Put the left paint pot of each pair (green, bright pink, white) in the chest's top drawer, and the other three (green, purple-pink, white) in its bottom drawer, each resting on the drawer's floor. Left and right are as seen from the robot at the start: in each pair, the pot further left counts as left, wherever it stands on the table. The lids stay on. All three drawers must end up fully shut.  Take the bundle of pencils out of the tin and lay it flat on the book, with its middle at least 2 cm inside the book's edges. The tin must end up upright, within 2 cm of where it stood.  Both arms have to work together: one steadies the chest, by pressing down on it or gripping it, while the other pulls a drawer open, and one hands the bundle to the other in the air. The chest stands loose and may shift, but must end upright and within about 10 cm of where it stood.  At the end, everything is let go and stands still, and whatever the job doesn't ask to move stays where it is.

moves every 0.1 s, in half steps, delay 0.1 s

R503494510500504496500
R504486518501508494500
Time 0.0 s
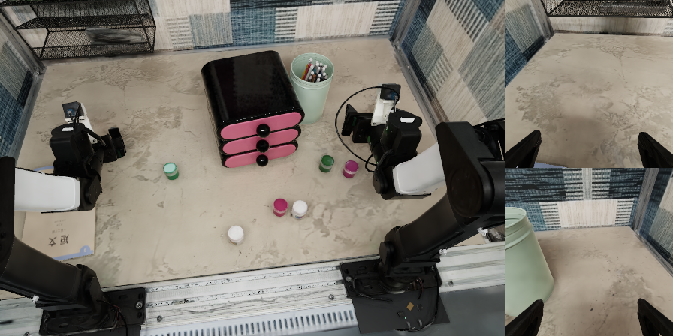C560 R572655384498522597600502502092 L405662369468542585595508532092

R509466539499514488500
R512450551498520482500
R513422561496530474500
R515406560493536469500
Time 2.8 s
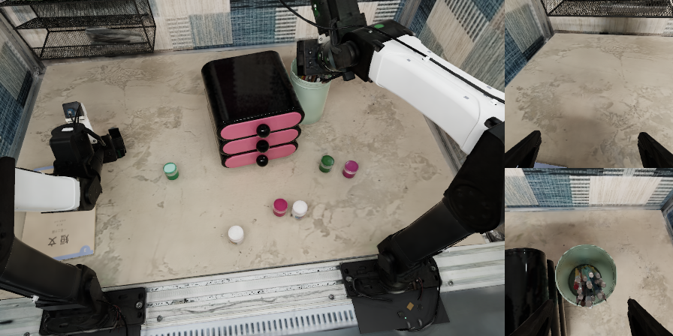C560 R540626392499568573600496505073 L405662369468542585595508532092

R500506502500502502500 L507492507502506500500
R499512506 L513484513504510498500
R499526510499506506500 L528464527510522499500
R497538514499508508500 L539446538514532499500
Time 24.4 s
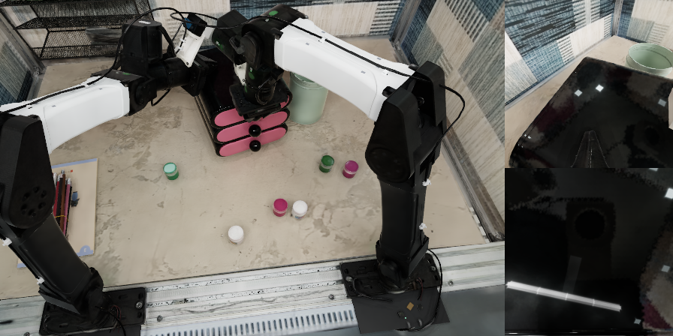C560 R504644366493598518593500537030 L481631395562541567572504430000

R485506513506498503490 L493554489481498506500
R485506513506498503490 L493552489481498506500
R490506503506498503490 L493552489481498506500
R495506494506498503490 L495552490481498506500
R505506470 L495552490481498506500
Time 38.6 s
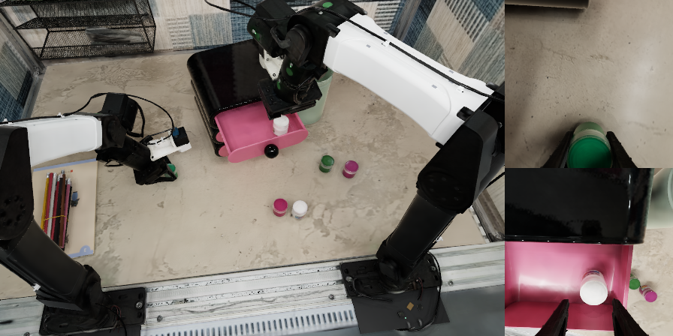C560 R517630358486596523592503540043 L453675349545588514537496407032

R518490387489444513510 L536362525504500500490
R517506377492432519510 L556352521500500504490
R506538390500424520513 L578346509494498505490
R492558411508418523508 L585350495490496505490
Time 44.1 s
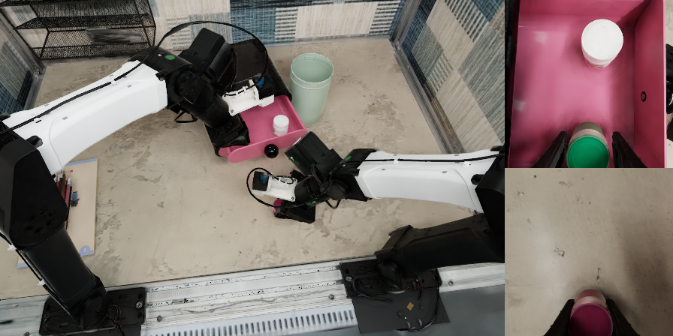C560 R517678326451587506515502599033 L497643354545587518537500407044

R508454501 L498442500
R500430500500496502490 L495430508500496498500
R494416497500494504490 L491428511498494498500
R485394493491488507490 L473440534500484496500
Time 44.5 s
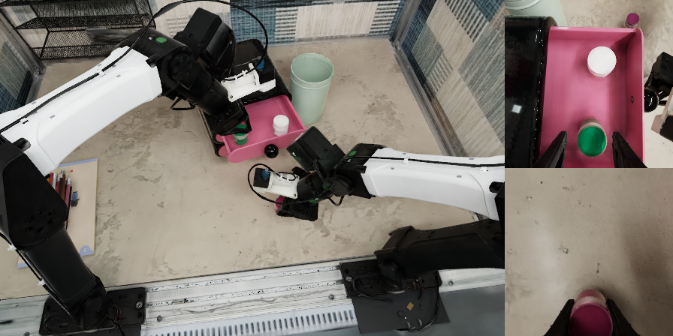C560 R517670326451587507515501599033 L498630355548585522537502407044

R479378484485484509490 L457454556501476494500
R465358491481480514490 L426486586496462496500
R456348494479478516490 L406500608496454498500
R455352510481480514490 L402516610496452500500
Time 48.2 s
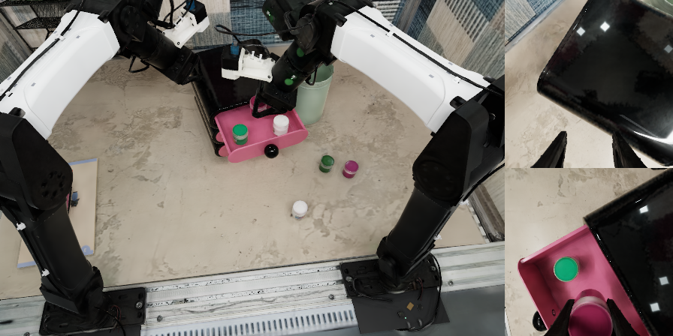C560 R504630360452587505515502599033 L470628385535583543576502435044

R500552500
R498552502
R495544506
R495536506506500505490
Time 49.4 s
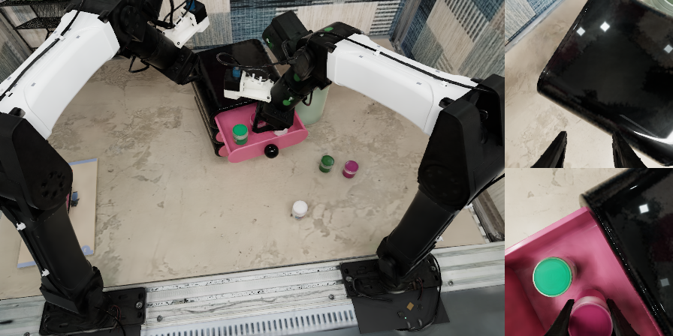C560 R504642360451587506514502599033 L470628385535583543576502435044

R502508498500500500514
R500504500500500500511
R500502502500500500510
hold
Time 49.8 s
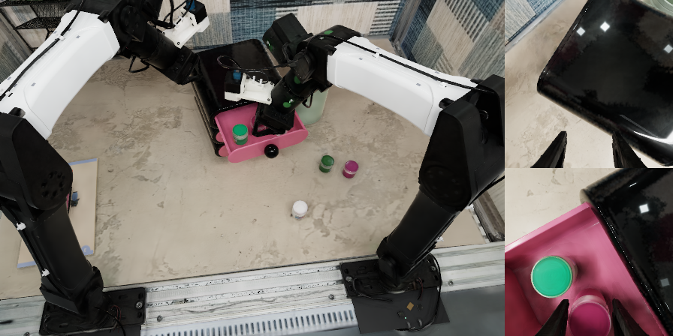C560 R504643360451587506514501599043 L470628385535583543576502435044

R500490500
R502478498
R502458500
R500444500
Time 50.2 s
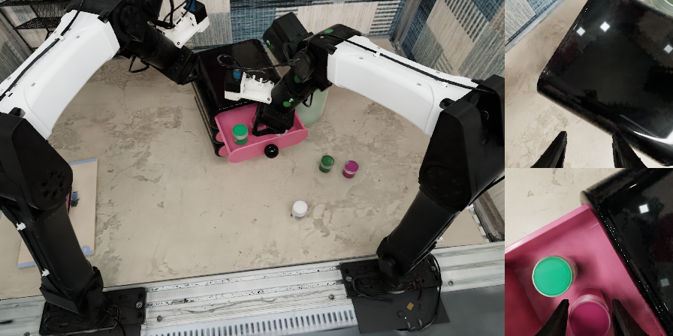C560 R504642360451587506514501599043 L470628385535583543576502435044

R499434490500496500500
R498436476500492498500
R493452437506480499494
R488460409514466499494
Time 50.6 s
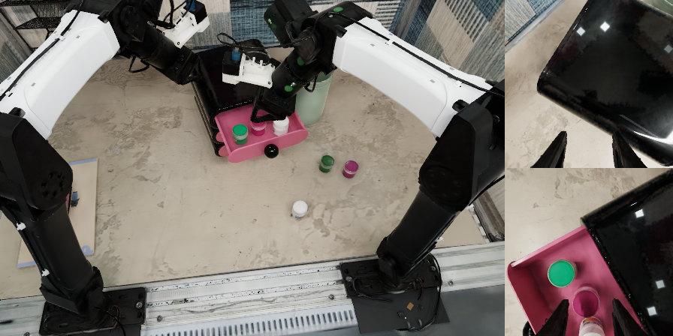C560 R504631360449586508514499599042 L470628385535583543576502435044

R485480378526452500478
R489498373532446499481
R499532400535452493479
R502548434539460489488
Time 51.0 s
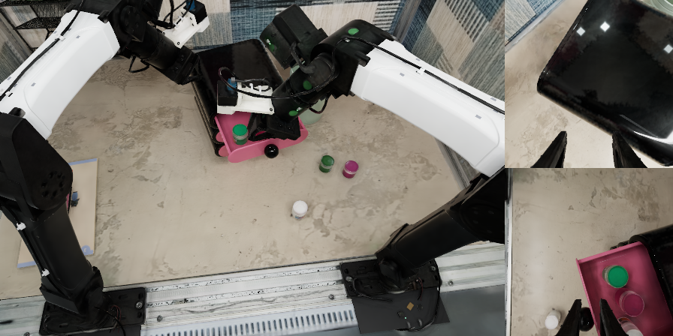C560 R502627337445583504487487598013 L470628385535583543576502435044

R508568475542470484487
R514580499542478480494
R505566533538486481500
R495546554531490485500
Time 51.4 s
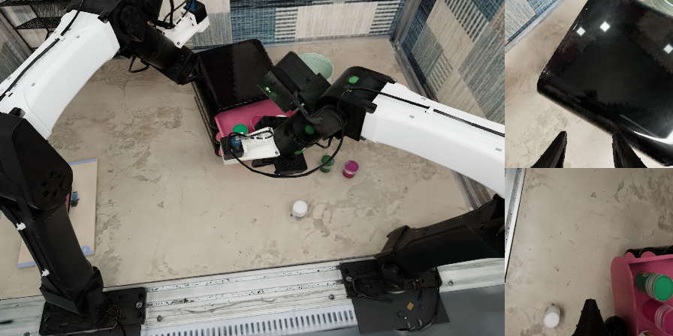C560 R504638331450586508473476593000 L470628385535583543576502435044

R479520578525494490500
R472516588517496491500
R468508596513498493500
R466498593510498497500
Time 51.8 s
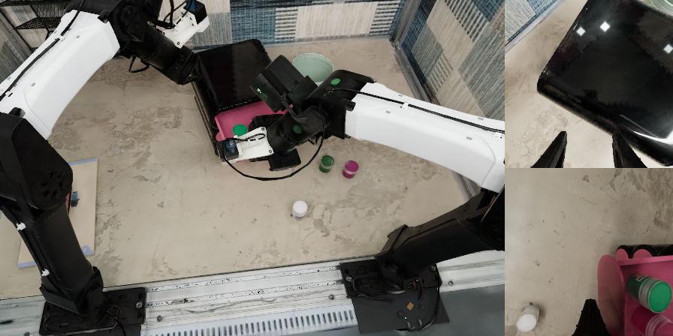C560 R501642342453587514470470590000 L470628385535583543576502435044

R466498589508496497500
R464498587506496499500
R467500583506496499500
R469504578504496498500
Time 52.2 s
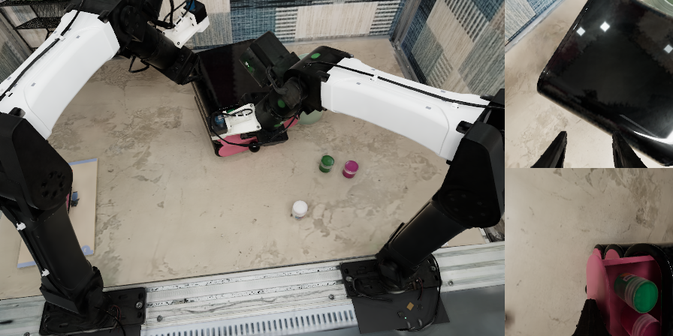C560 R496641355453587516470467590000 L470628385535583543576502435044

R472506564502496496500
R477508554502496496500
R482508543500496496500
R485510535
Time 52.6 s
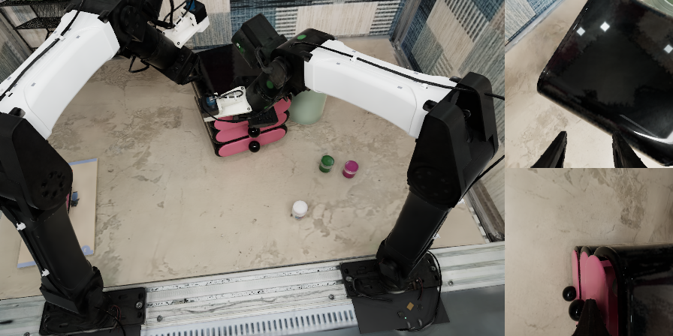C560 R493641364453587517470466589000 L470628385535583543576502435044

R490510525
R494512518
R495512516
R495512516
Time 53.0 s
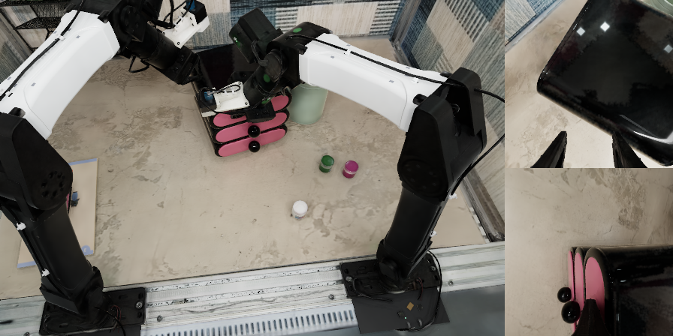C560 R492641365453587516469467589000 L470628385535583543576502435044

R494512518
R494512518
R500510504
R507506493
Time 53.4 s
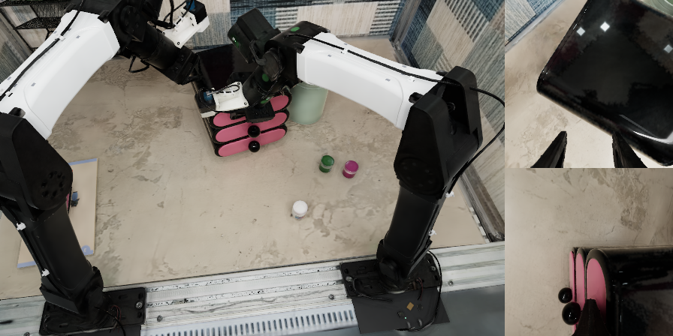C560 R491642365454588514468469589000 L470628385535583543576502435044

R510502477506502501500
R514498459508502503500
R505498448512510505500
R491498445515516507500
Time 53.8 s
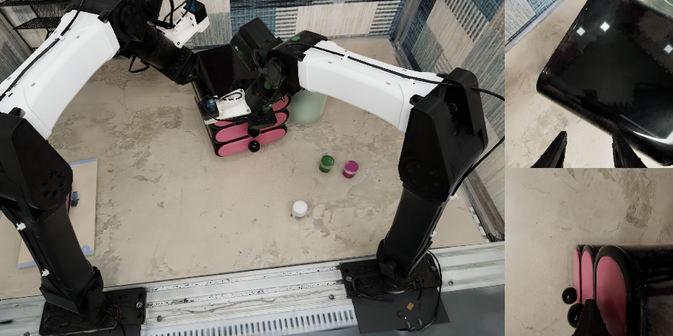C560 R493645362455588515468468589000 L470628385535583543576502435044

R480526458519534508514 L514494501502502498500
R482552478524552506509 L528488500504502496500
R494570495531574513521 L558480501509504493500
R503570506538590521513 L586470504513506489500
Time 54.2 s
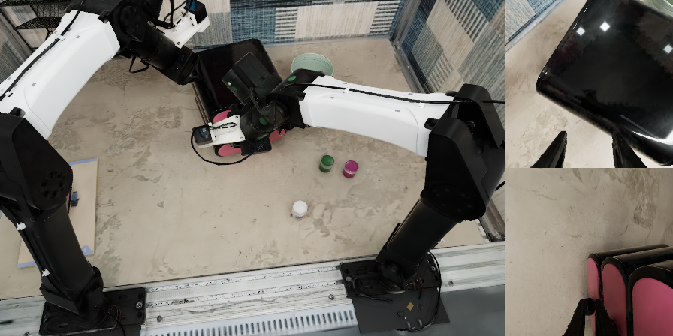C560 R491655353458586529481460590015 L471628385536583543576501435044

R519546512547600536523 L616468500515508487475
R527520516556604551515 L631470499515508487475
R541492518558604567518 L618492500511504489468
R553476515559600577510 L600512501507502491481
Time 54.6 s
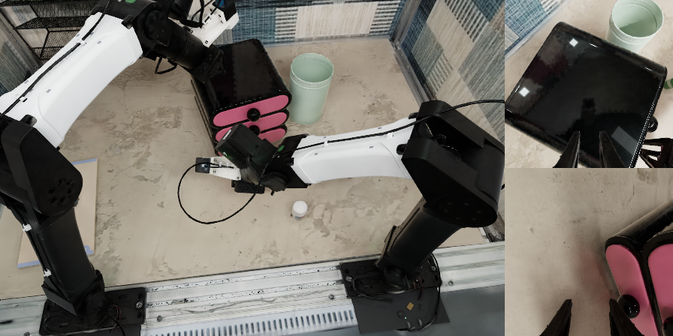C560 R496670348470574560520444580042 L491623381544578545570501429006

R559460519555590579505 L557526509505498494495
R558452523551578579500 L527532516504496496500
R543456534542562566500 L509530517
R533470537532546551500 L507522513
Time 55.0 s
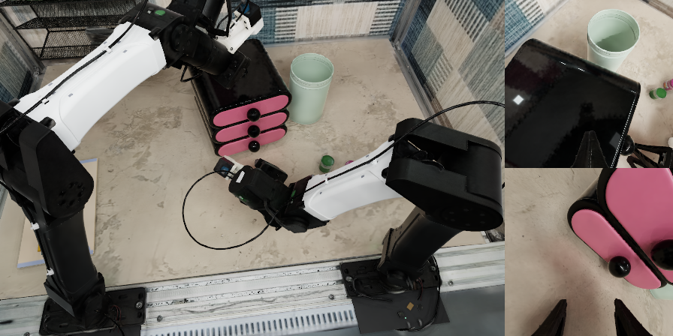C560 R504670350477550583561441552047 L498627380547577544570499428000

R517480538521530534500 L507508513
R511486535514520523500 L505508512
R512488525511514515500 L503510510
R511490513507510511500 L501510510
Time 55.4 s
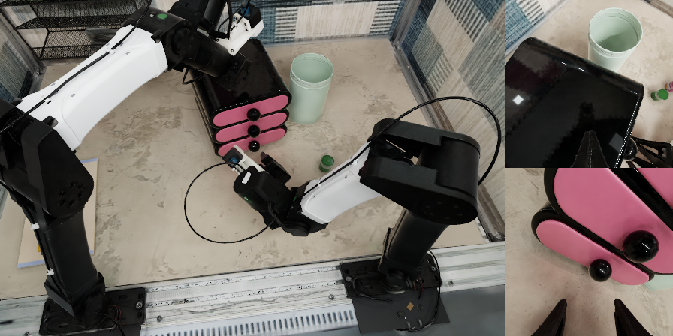C560 R504669354479542588572445543047 L498626381547576545570500429000

R508488505507508507500 L501510508
R510492501506508505500 L501510506
R512494501504508502500 L502512504
R512496501504508502500 L500508502
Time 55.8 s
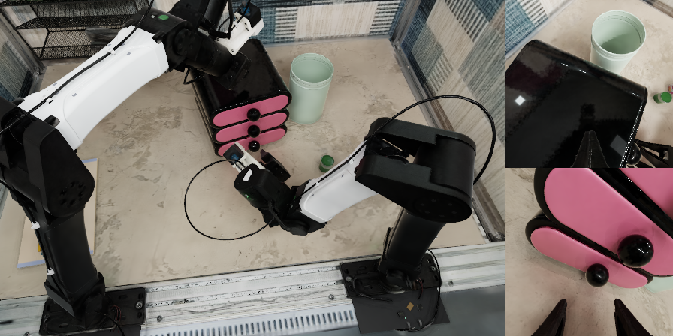C560 R504668355479540589574447541047 L498627382546575547571501429000

R512496499504506502500 L498504500
R508498499
R508500499
R504502498
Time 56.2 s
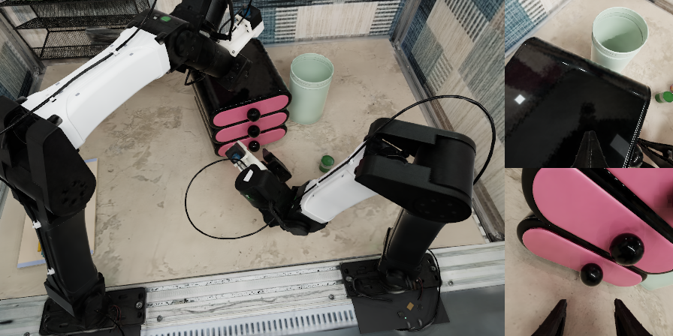C560 R505668355481538590576447538047 L498628383546576546571500429000

hold
hold
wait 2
R497504508 L500506498
R494506518 L500512498
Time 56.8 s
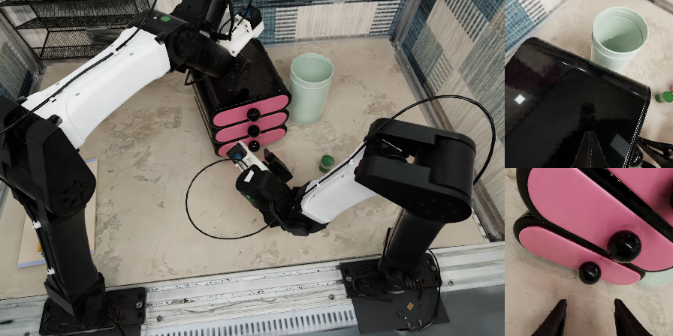C560 R506668355482538591576447537047 L498628382546576546571500429000

R489512533 L500518498
R482514547 L502512502
R476510548 L502508504
R470506544500492502500 L502510502
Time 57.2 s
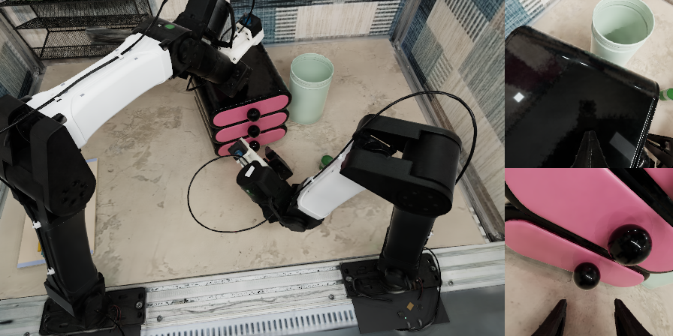C560 R507671360485539591576446535047 L498632382545577546571500429000

R471502534500490502500 L498518496
R471502530500490502500 L497526492
R476500520500492502500 L495534490496500504500
R477498512500492502500 L493542489494500505500
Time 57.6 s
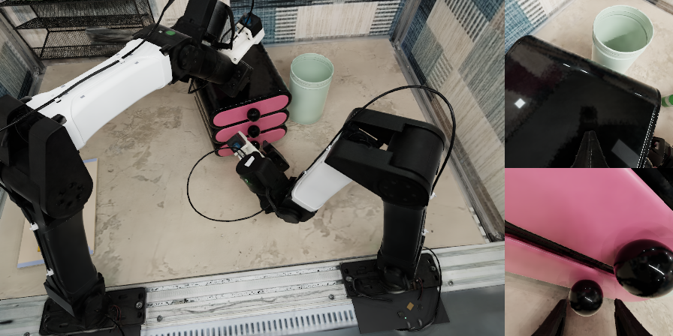C560 R505673366485539591577447536047 L500632384548573549571501429000

R479496506500492500500 L491548487490500505500
R481496506500492500500 L489556485487500507500
R483496507500494500491 L489556483485500509500
R483496507500494500491 L488556479485500511500
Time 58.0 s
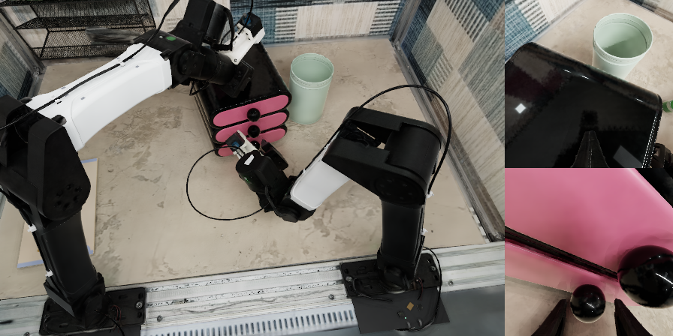C560 R505673366483539591576447537044 L500632385550570552571502429000

R488496505500494500474 L488556477483500511500
R492498503500496500478 L486556477481500512500
R498502502500498500471 L484556477481500512500
R498502502500498500471 L484556477481500512500
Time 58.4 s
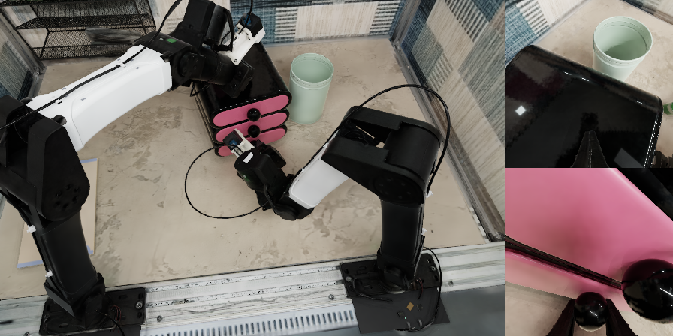C560 R503672367482538591576447537030 L501632385550569553571502429000

R501502492500498500471 L484556475481500512500
R506502482 L486552477481500512500
R514502459 L486552477481500512500
R523502442 L486552477481500512500
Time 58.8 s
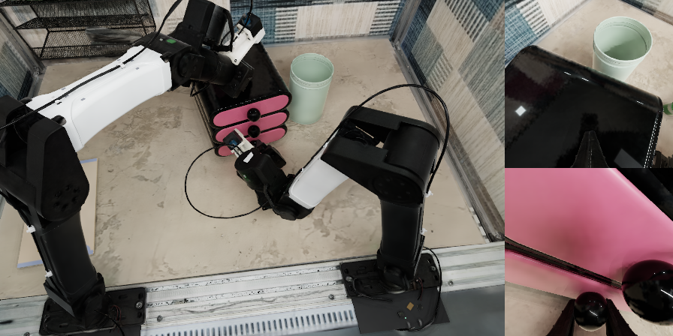C560 R504672366482538591576447537030 L501632385550569553571502429000

R534502415 L486552477481500512500
R539502401 L486552477481500512500
R543502393 L486552477481500512500
R543500393 L486552477481500512500
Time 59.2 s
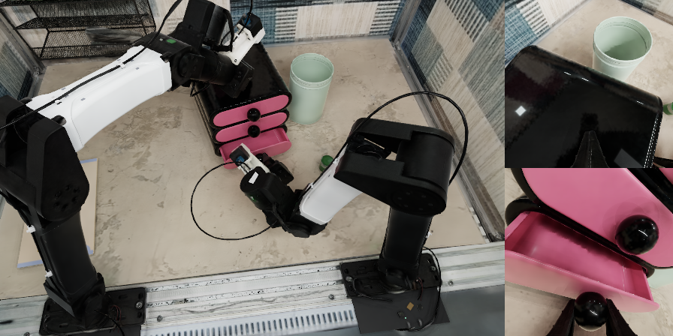C560 R508672355482538591576447537030 L501632385550569553571502429000

R539500403 L486552477481500512500
R536500413 L486552477481500512500
R530500428 L486552477481500512500
R527498440 L486552477481500512500
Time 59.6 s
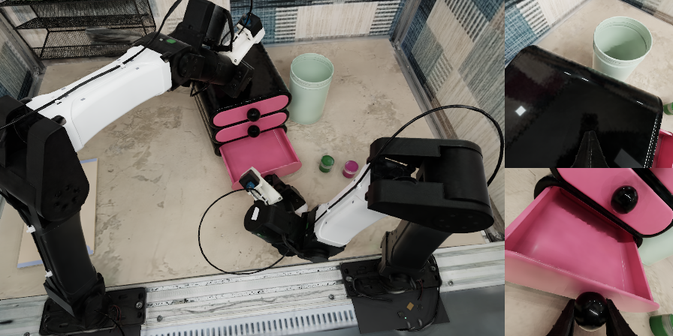C560 R513672339482538591576447537030 L501632385550569553571502429000

R522498454 L486552479481500512500
R519498462 L486552479481500512500
R515500471 L486552477481500512500
R512498477 L486552477481500512500
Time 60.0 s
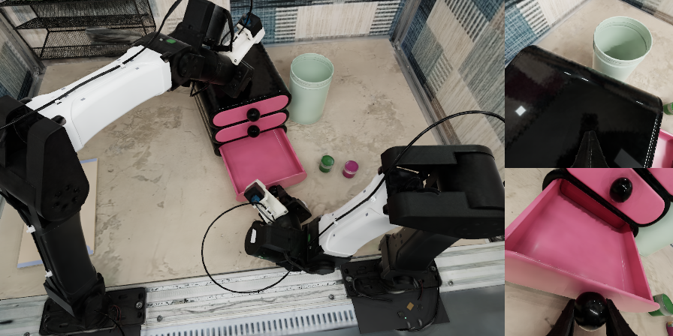C560 R515672334482538591576447537030 L501632385550569553571502429000

R509498485 L486552477481500512500
R509498489 L486552479481500512500
R507498491498500498515 L486552479481500512500
R507498491498500500515 L486552479481500512500
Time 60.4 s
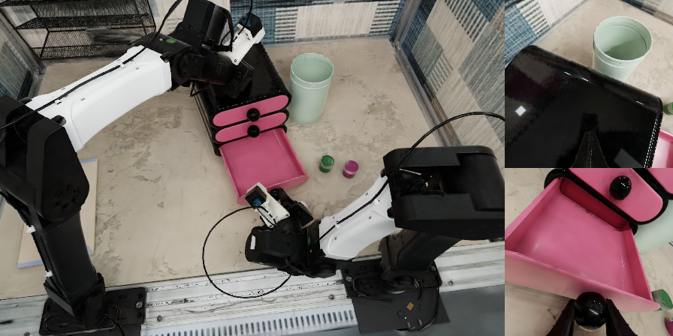C560 R516672333482538591576447537030 L501632385550569553571502429000

R507498491498500500518 L486552477481500512500
R509494493500500500505 L486552477481500512500
R509492491 L486552477481500512500
R509492489 L486552479481500512500
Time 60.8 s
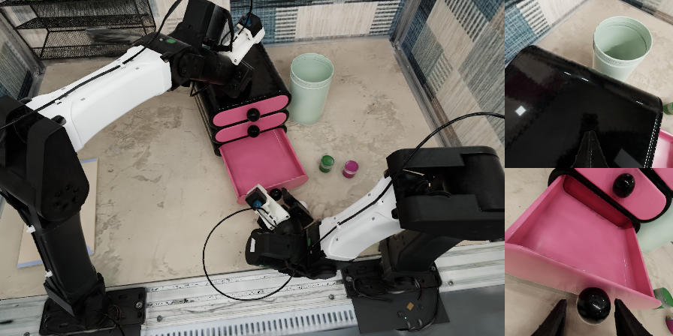C560 R516672331481539590575447539047 L501632385550569553571502429000

R509492487 L486552477481500512500
R509490487 L486552477481500512500
R509486489504504500500 L486552477481500512500
R511486489506506501500 L486552479481500512500
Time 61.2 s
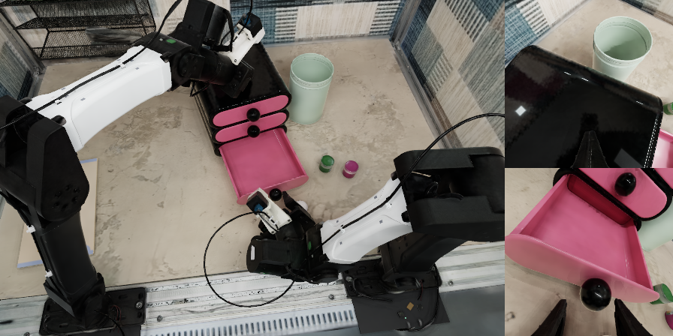C560 R516672329480541589575448541047 L501632385550569553571502429000

R513484491506506499500 L486552479481500512500
R513484491508506499500 L486552477481500512500
R515482489508506499500 L486552477481500512500
R515480487508504499500 L486552477481500512500
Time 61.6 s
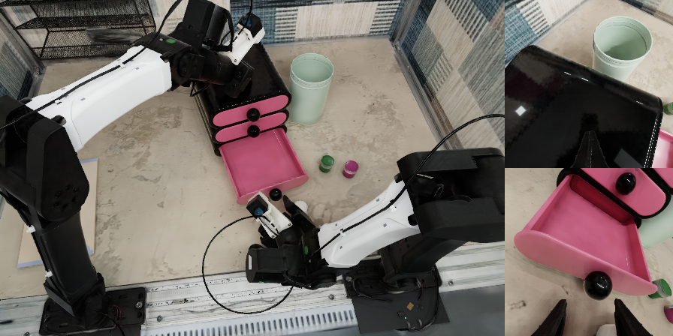C560 R516671326480542589575449541047 L501632385550569553571502429000

R515476485510506501500 L486552479481500512500
R517470485510508501500 L486552479481500512500
R516456497509516509500 L486552479481500512500
R519446510509524513500 L486552477481500512500
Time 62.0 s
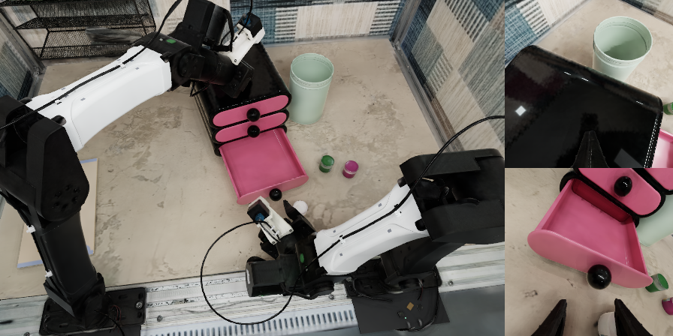C560 R516669322480542589577451541047 L501632385550569553571502429000

R535434541502544520500 L486552477481500512500
R544424566496560526500 L486552477481500512500
R574422597485582533500 L486552479481500512500
R595430607475592534500 L486552479481500512500
